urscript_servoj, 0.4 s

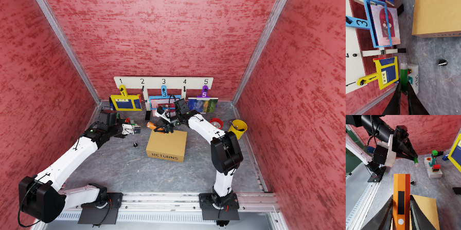R joints 27 105 84 -28 -63 -32, 317 29 226, -15 92 -37, 97 7 -23, 28. L joints -17 70 57 -28 3 82, 343 190 214, 70 -26 -67, -68 6 -73, 13. Camera -125 -63 881, 63 0 -77, 1 -100 0
servoj([0.4776, 1.8394, 1.4617, -0.4947, -1.1061, -0.5660]) # right
rq_move(181) # right
servoj([-0.2977, 1.2198, 0.9899, -0.4899, 0.0461, 1.4231]) # left
rq_move(221) # left

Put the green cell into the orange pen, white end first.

rq_move(255) # right
servoj([-0.5856, 1.0363, 0.9294, -0.2427, -0.2724, 1.7323]) # left
rq_move(255) # left
